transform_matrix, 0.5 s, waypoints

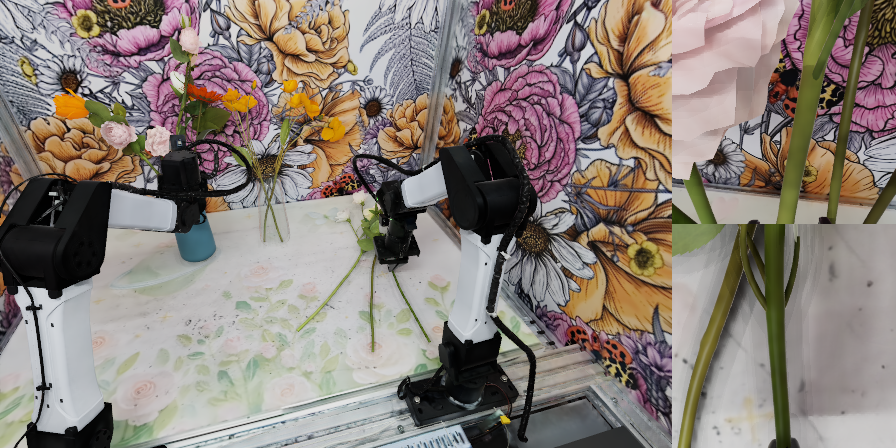R 336 -299 30, 21 -2 -98, -11 -99 0, 4. L 562 191 241, 96 25 -9, 24 -96 -14, 26. Camera -284 7 633, 80 -20 -57, -25 -97 0
right matrix: 0.971 -0.106 0.213 0.336 -0.103 -0.994 -0.025 -0.299 0.214 0.002 -0.977 0.030; gripper: 0.004
left matrix: 0.125 0.239 0.963 0.562 -0.109 -0.961 0.253 0.191 0.986 -0.136 -0.094 0.241; gripper: 0.026

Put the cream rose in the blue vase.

right matrix: 0.898 -0.250 0.362 0.328 -0.234 -0.968 -0.089 -0.329 0.373 -0.005 -0.928 0.115; gripper: 0.000
left matrix: 0.129 0.257 0.958 0.522 -0.107 -0.957 0.271 0.182 0.986 -0.137 -0.096 0.252; gripper: 0.027
